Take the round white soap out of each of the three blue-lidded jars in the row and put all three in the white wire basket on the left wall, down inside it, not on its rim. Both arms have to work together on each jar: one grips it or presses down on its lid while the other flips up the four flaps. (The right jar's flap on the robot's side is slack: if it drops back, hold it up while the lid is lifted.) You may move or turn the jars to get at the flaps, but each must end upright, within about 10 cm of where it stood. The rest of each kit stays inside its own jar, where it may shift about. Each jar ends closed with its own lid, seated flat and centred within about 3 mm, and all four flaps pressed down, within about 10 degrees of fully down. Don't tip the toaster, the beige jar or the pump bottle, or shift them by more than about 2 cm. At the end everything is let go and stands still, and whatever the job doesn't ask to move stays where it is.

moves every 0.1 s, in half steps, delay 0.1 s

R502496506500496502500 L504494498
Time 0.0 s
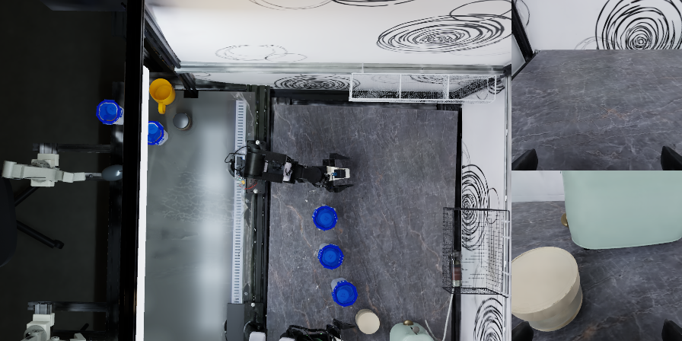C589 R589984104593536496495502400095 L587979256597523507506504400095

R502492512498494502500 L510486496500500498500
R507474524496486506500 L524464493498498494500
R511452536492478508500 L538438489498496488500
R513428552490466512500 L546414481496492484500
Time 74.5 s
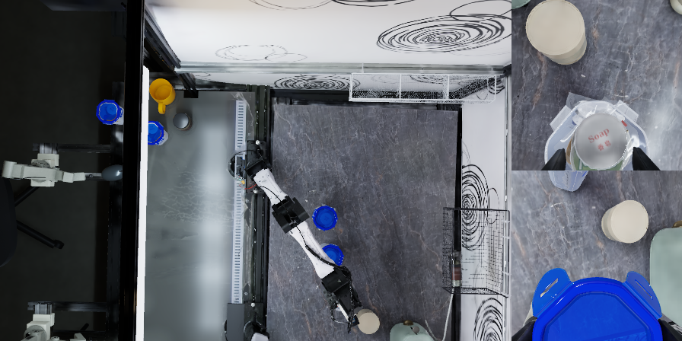C589 R576948096526593527597474497085 L577967143521587455409500458052

L500520484
L498520486
L496516488
L496514488
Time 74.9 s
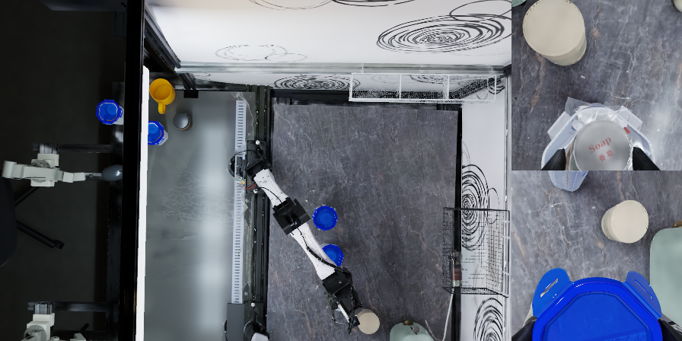C589 R576948096526593527597474497085 L577969142521587456409500458052

L498510488
L498510488
L498510488
L496510488
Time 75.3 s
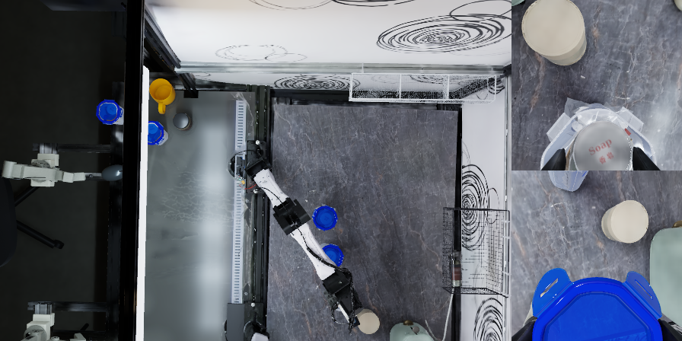C589 R576948096526593527597474497085 L578969142521587456409500458052

L498508492
L498504496
L496500498
hold
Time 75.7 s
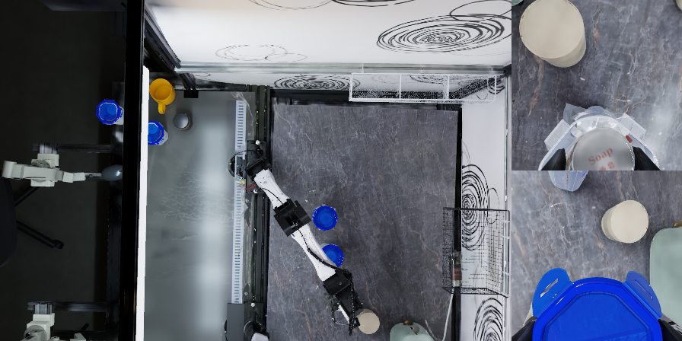C589 R576948096526593527597474497085 L578970141521587456409500458052

hold
hold
L498502502502500500495
L500502502502500500495
L500502502502500500494
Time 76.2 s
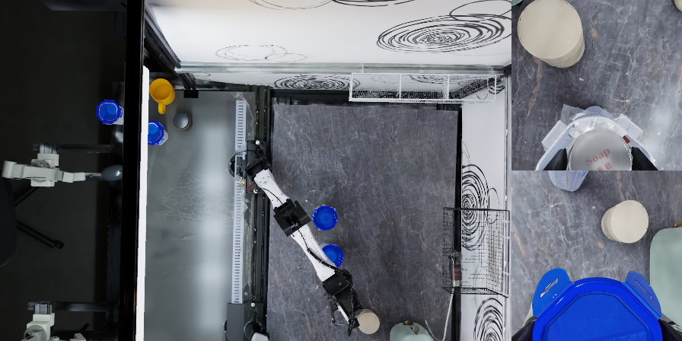C589 R576948096526593527597474497085 L577970141520587456409500458048

L502500502500500500494
L502502502500500500494
L502502500500500500494
L502500500500500500494
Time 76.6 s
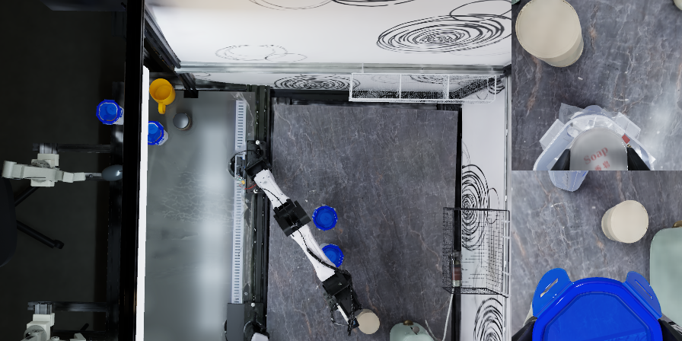C589 R576948096526593527597474497085 L577970141520588456409500459041

L502500500500498500494
L502500500500498500495
L502500500500498500495
L502502500500500500507
hold
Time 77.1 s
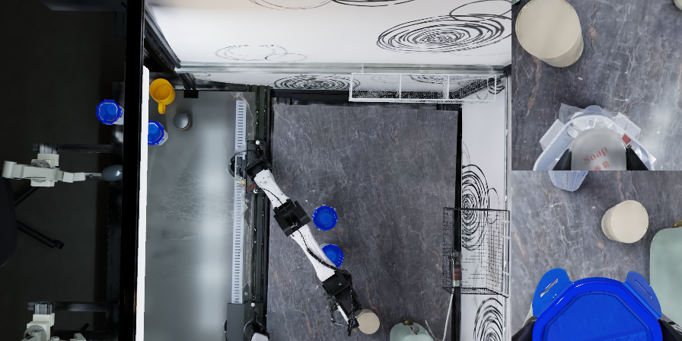C589 R576948096526593527597474497085 L577970141520588456409500459040

hold
hold
L500500500500500500490
L500498500
L500494500498500500504
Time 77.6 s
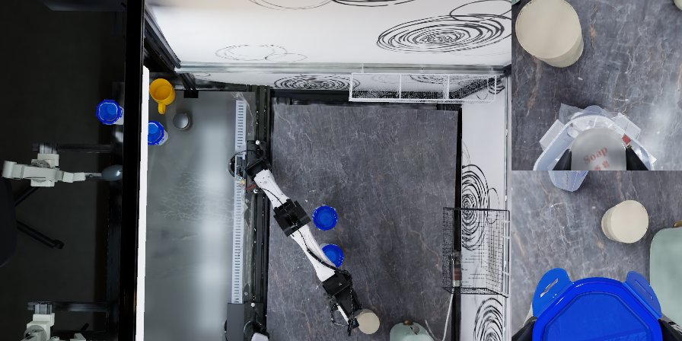C589 R576948096526593527597474497085 L577970141520588456409500459040

L500492500
L500486500
L500482500496500498500
L500476500
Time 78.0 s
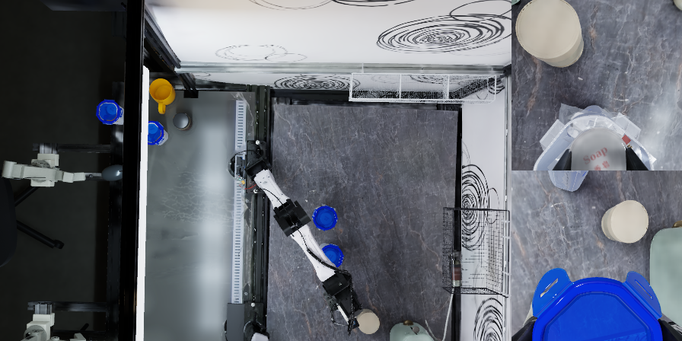C589 R576948096526593527597474497085 L577970141520587456409500459040

L498470500494500496500
L498460500492500494500
L500448500490500492500
L500434500488500492500
L502420500484500490500
L502416500484500488500
L500414500484500488500
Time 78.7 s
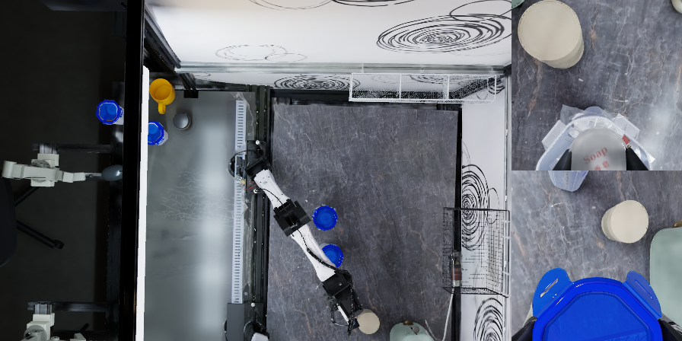C589 R576948096526593527597474497085 L577969140521587455409500459040

L498418500484500490500
L500426500486500490500
L500432502488500490500
L500434500488500492500
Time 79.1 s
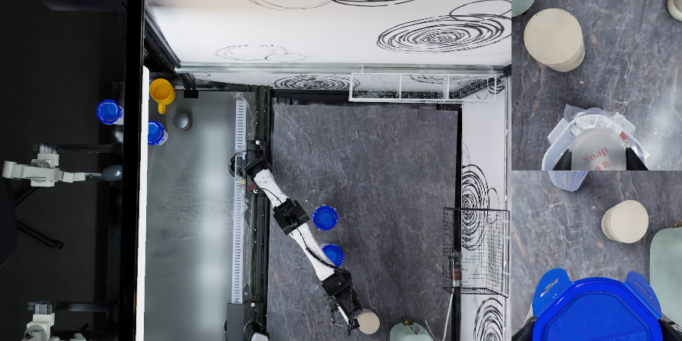C589 R576948096526593527597474497085 L577966140522586454409501459040

L500436502488500492500
L500436502488500492500
L498446502490500492500
L498462502492500494500
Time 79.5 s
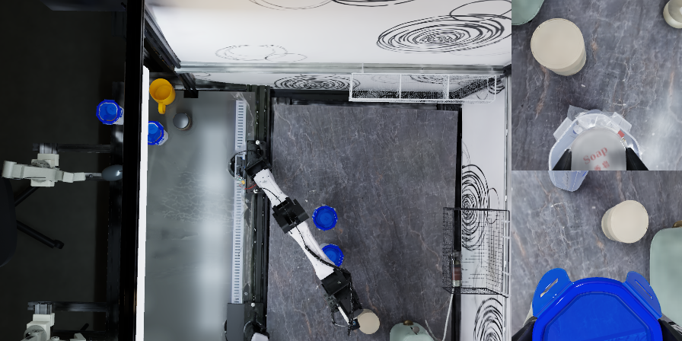C589 R576948096526593527597474497085 L577961140523584452409501459040

L500486500
L502508498
L502522498
L500522500
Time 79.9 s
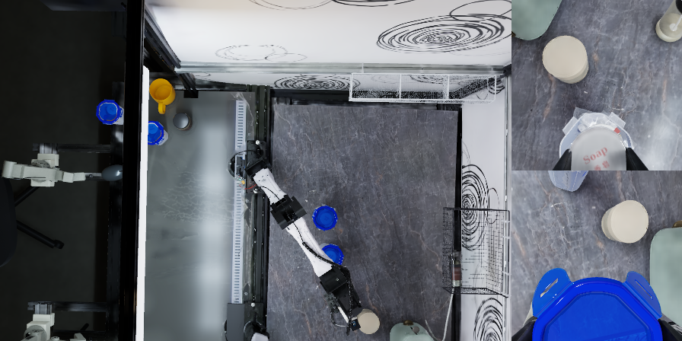C589 R576948096526593527597474497085 L577956140526582448409502458040

L500520500
L500514498
L502510498
L502508498
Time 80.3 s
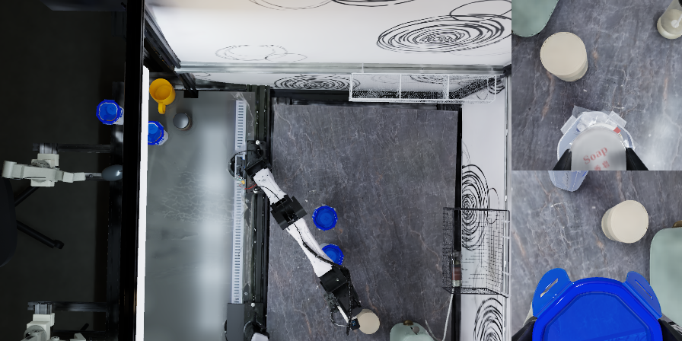C589 R576948096526593527597474497085 L577957141525582449409502458040

L502508498
L500508498
L500508498
L506504508502496502500
L510498516502494502500
L511484536502490502500
L513470556502484502500
R502502510500496500500 L516456580502480502500
R503504522500490502500 L516430594500476500500
R503504524500490502500 L512418584496478496500
R505508542500484502500 L508416584494478496500
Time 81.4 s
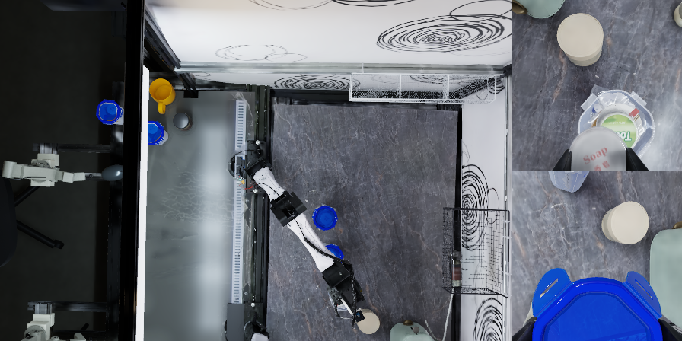C589 R576948098525593528597475499085 L581954151529583453413502451040

R505510554500480502500 L502430588496478498500
R506512564500476504500 L502440594500476500500
R508514566500476504500 L505440598500474500500
R508516566500476504500 L505436600498474498500
